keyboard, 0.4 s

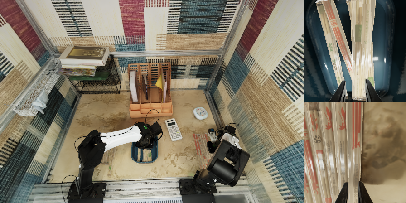R 371 893 322, -4 99 14, 100 3 5, 18. L -54 856 333, -3 99 10, 99 4 -10, 29. Camera 915, -1 77 63, 100 1 0

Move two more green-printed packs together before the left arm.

R> a3 r46 w2 L> f23 x1
